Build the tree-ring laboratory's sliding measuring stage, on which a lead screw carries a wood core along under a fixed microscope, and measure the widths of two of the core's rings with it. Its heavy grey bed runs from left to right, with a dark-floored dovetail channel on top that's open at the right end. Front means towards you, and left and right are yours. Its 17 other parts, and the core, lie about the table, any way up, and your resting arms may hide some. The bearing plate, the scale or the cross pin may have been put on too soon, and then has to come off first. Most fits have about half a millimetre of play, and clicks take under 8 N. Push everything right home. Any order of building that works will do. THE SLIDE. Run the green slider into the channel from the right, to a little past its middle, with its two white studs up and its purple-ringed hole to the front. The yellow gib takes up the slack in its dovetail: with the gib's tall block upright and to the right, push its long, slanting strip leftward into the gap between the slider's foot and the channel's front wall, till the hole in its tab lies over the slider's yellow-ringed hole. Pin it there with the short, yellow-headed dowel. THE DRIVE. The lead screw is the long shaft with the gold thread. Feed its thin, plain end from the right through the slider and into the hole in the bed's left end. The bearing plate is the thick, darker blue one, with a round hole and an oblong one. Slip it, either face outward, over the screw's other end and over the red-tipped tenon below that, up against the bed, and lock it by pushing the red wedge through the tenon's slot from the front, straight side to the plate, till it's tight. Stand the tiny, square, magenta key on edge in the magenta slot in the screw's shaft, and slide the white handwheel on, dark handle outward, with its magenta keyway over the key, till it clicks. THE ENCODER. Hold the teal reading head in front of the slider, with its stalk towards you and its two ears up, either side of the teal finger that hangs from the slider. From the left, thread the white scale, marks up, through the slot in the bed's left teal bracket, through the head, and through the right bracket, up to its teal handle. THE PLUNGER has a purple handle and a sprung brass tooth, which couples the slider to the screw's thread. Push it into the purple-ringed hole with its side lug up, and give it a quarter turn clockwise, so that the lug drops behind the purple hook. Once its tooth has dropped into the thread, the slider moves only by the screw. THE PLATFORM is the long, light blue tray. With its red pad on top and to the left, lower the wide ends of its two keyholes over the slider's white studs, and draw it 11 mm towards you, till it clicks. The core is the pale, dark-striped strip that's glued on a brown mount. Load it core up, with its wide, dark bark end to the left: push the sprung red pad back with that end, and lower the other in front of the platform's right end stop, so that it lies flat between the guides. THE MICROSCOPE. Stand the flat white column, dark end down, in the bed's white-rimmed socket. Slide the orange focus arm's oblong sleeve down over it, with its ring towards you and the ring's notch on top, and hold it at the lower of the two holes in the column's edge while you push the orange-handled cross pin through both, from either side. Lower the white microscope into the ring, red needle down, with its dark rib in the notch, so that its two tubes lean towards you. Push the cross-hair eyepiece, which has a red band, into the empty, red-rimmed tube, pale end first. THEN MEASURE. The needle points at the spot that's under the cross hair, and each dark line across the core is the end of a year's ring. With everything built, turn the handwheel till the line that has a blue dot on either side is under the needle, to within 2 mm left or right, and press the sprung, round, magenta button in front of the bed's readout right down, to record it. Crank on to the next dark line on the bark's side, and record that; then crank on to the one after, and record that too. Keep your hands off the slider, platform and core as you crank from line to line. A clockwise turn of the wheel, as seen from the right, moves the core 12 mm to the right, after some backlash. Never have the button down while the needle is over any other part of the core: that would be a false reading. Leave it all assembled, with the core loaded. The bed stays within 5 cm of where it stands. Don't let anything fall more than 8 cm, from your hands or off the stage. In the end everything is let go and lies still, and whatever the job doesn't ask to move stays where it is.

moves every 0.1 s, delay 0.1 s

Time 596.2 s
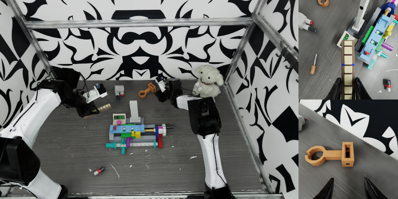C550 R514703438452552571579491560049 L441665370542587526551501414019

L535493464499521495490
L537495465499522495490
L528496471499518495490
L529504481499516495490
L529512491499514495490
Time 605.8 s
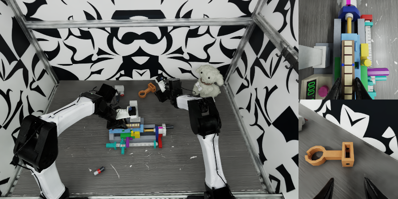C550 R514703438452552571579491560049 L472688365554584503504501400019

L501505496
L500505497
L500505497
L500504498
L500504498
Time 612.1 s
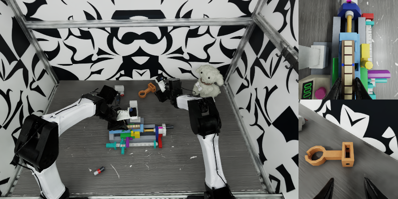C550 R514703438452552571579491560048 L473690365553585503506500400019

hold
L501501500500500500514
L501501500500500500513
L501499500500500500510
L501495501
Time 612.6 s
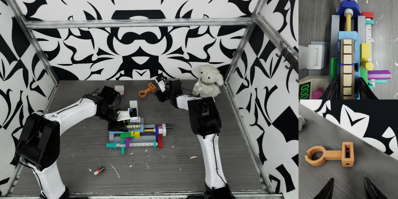C550 R514703438452552571579491560048 L473692364553585501506498400031

L501496501
L500496501
L500496501
L500496501
L500496501
L500496501
L500496501
L500496501
L499496501
L500496501
L500496501
L500496501
L500496501
L501496501
L502497500
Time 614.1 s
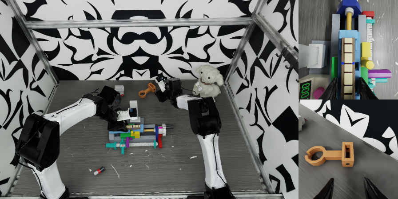C550 R514703438452552571579491560048 L472692365552585502506499400031

L502498500
L501498500
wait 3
R495504506 L496493500
R489507512 L491487501
R486511517501499500500 L488481503
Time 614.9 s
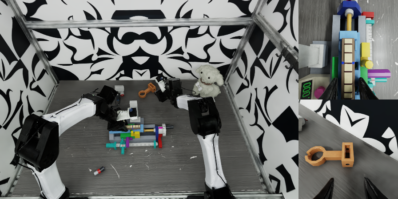C550 R514703438452552571579491560048 L472691365552585503506499400031

R484522516 L485477508501500498500
R486536509495500498500 L484477513
R489540506493500498500 L483480515500500497500
R492536505494501498500 L479480519499500497500
R494530505495501499500 L475482522498500497500
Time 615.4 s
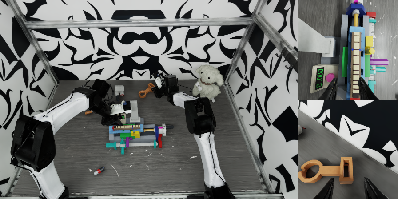C550 R508702445451548573578488561048 L465682369553585506509501400031

R496526503495501499500 L482492516496501498500
R497525500495501499500 L480498513495501497506
R498524498495501499500 L477499511494501497506
R498525497495501499500 L472495516495500496500
R498525497495501499500 L466498521496499495500
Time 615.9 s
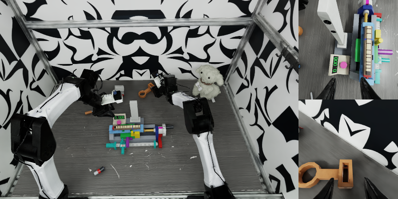C550 R507703447451548573579488561048 L455675377555583508513501401036

R498525497495501499500 L466506520496499494500
R498522497495500499500 L467513517495499494500
R499515498496500500500 L467518517496499493500
R500504500 L467519517497499492500
R500496502 L467520518499498492500
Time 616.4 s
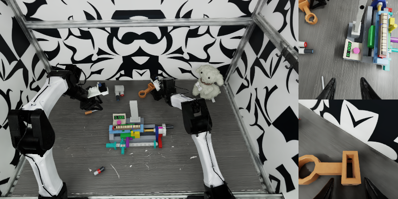C550 R507710446452552570579490561048 L439674385558581511519500402036

R500494502 L478517513499500493500
R500496501 L479518514500500493500
R501498500 L477520516501500493500
R501498500 L471524519501498492500
R500498500 L476521516500498494500
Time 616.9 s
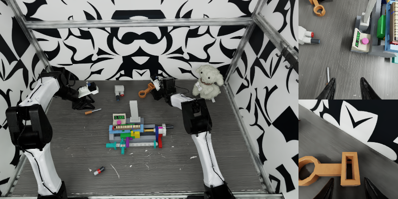C550 R507709446452552571579490561048 L429678390562577514523499403036

R500498500 L478525516501499494500
L480527517502500494500
R500498500 L477533520502500494500
L480529516501500495500
L478531515501500495500
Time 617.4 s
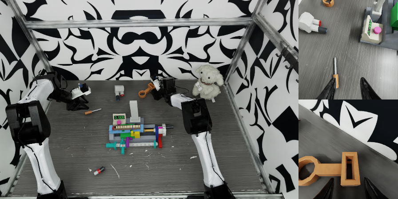C550 R507709446452552571579490561048 L417687395564574518528499404036

L481529513502500495500
L480530514502500495500
L482529510501500495500
L485526509501500495500
L489522507501500496500
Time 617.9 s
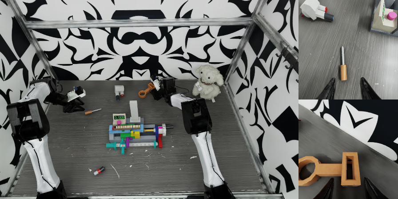C550 R506709446452552571579490561048 L409696399565573520530500404037

L491520506501500496500
L492519505500500496500
L493519505500500496500
L493519504500500496500
L494518503500500495500
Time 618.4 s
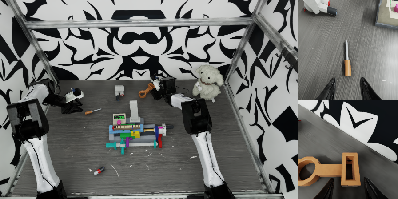C550 R506709446452552571579490561048 L405699401566572522530502405037

L494518503500500495500
L494518503499500496500
L496516502499500496500
L499514502499501496500
L500512501499501496500
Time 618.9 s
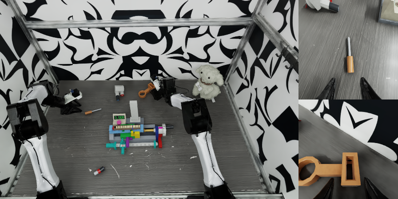C550 R506709446452552571579490561048 L403702402566571523531502405037

L500512501499500496500
L500513500498500496500
L501513499498500496500
L500512499498500497500
L500507499
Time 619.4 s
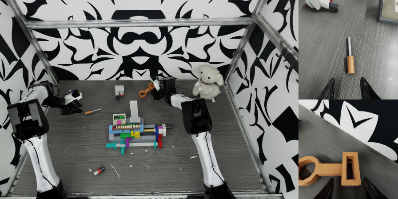C550 R506709446452552571579490561048 L403704402567570523531501405037

hold
hold
hold
hold
R500499500501500500464
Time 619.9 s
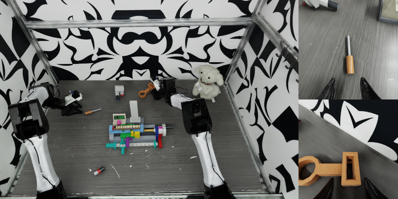C550 R506709446452552571579490561048 L403705402568569522531500405037

R500499500501500500464
R500498500501500500481
R500498500500500500487
R501498500500500499487
R501498500500500499487
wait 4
R500485500 L508505501500499500500
R500472500 L516512502500497500500
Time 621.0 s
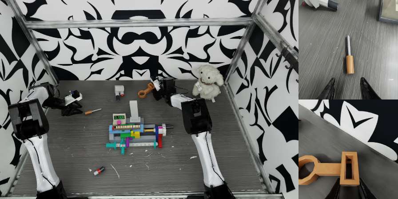C550 R507710446452552571579490561026 L403705402568569523531501405037

R499458498501497499490 L520515502500497500500
R498445498503494499490 L521511502500497500500
R497443499504492499490 L517500508503497501500
R493441496505489499490 L511496508503498501500
R492444491504488499490 L509494507503498501500
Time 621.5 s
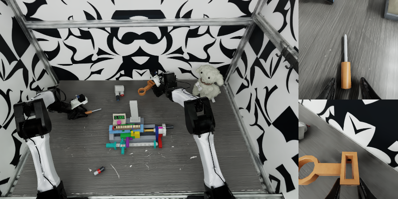C550 R506698443450554567576490565026 L408713401568569522533498406037

R493448487503486499490 L509495506503499501500
R495461490503489499490 L509495503
R496460489503489500490 L509496501
R496459486503489500490 L508496501
R495453483503487500490 L509498500
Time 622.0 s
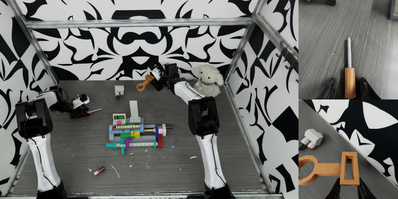C550 R504683439443555561566487574026 L410714404568569525534500406037

R496457487504490500490 L508497500
R496453486505489501490 L508497499
R496453482504489501490 L507498498
R496452479504487501490 L505498497
R497461484503490501490 L504498496
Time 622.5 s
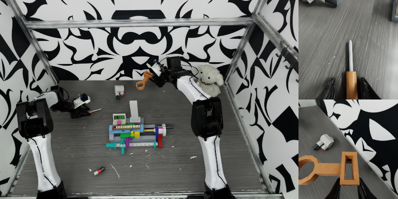C550 R503670433437555555557485581026 L411714405568569526534501406037

R498459481504490501490 L504498496
R498459478504489501490 L504498497
R498456473503488501490 L503498498
R498462480503490502490 L501498500
R498460478504490503490 L499498500
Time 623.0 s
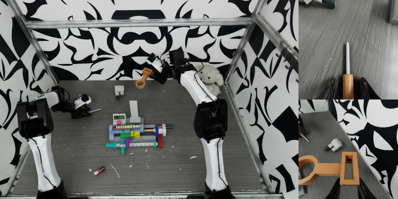C550 R502657425431554549548483586026 L413714404568569525534500406037

R499461475503489503490 L498497501
R499460471503488502490 L498498501
R499466478503491502490 L498498501
R499465475503490503490
R499465471503490503490
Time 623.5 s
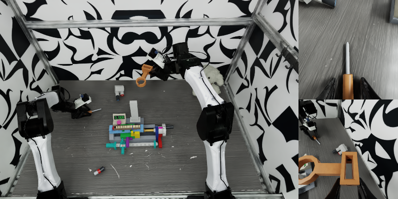C550 R502645417426552543539480590026 L412714404567569525534501406037

R499462467503489503490
R500468475503491503490
R493474470502488503490
R487482465499486503490
R487491470498487502490
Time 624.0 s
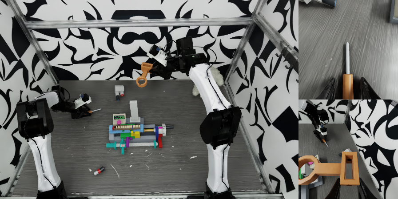C550 R502635409422550538531478592026 L412714404567569525534501406037

R483504471496487502490
R477514471494486502490
R472524468492485502490
R471529467491485502490
R473530467490486502490
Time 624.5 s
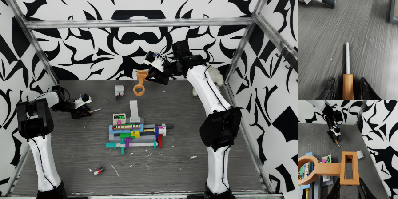C550 R497639398418552523517484597026 L412714404567569525534501406037

R476524470492487503490
R482512479495490504490
R485508481497491504490
R487505483498492504490
R487507483497492504490
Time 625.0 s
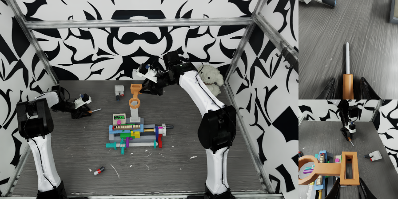C550 R491650389417555509507494600026 L412714404567569525534501406037

R487507484497492504490
R488506486497493504490
R490503489498494504490
R492502492499495504490
R493502493499496504490
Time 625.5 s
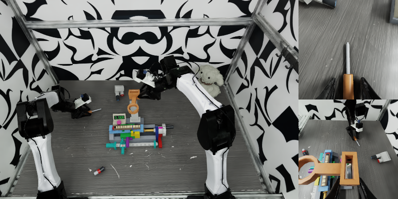C550 R488654385417555503502497600026 L412714404567569525534501406037

R493504493499496504490
R493505493499496504490
R492503494499496504490
R493499495499496504490
R493496495500496504490
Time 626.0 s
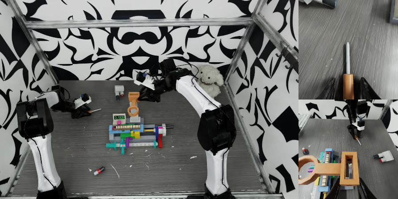C550 R488657384417555502501498600026 L412714404567569525534501406037

R494496495499497504490
R494496495499497504490
R494496495499497504490
R495497495499497503490
R496499497499498502490
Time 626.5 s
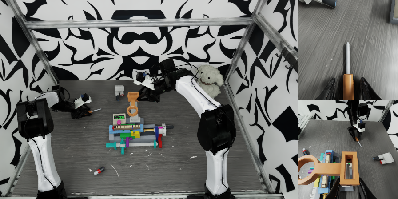C550 R487656383416554501500497600026 L412714404567569525534501406037

R498500498
hold
hold
R501502501
R501502501
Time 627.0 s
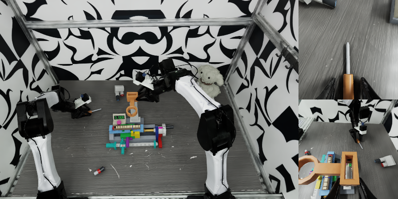C550 R486655383415552500498498600026 L412714404567569525534501406037

R501502501
R501502501
R501502501
hold
R501502501
R501502501 L500500500500500500469
L501500500500500500469
L500500500499500500485
L500500500500499500492
L500500500500499500492
